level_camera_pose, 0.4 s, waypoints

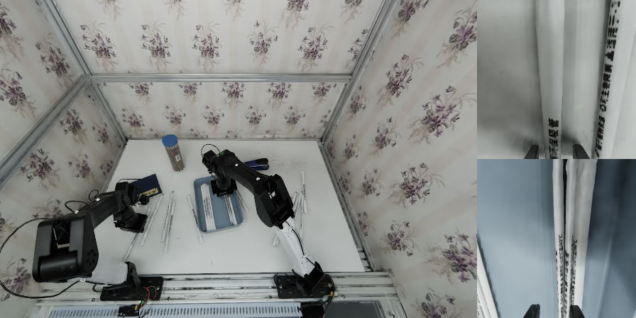R -49 810 470, 1 100 -1, 97 -1 22, 19. L -398 848 332, 0 100 -1, 98 0 -17, 22. Camera 861, 1 76 65, 100 -1 0
R488702368501600499597499522019 L400712333500600499598500483022

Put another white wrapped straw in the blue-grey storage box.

R489694367501600499597499522020 L400713334500600499598500482006
